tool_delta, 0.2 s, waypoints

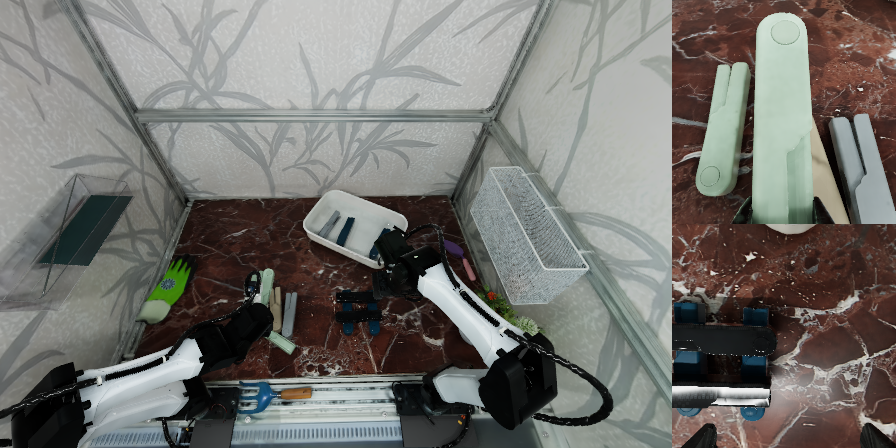R 164 732 359, -2 96 26, 100 0 7, 74. L -210 798 330, 5 64 76, 100 2 -8, 28. Camera 891, 1 78 63, 100 -1 0

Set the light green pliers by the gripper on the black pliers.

R510431489499499505501 L510553480516519487472
